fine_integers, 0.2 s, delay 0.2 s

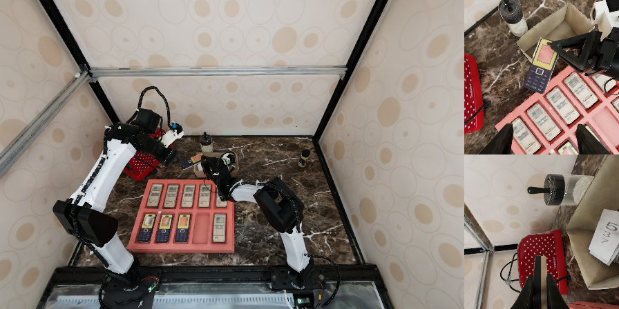R 455 63 157, 85 48 -22, -17 -13 -98, 14. L 378 170 269, 37 -31 -88, -64 -77 0, 64. Camera -129 -55 885, 64 -1 -77, -1 -100 0
45509,6312,15706,-16196,9064,-7692,1423,37830,16978,26926,27167,-9869,6952,6356

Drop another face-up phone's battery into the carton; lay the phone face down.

40315,8538,20266,-16465,5758,-9370,0,37821,16961,26911,27165,-9874,6945,6392
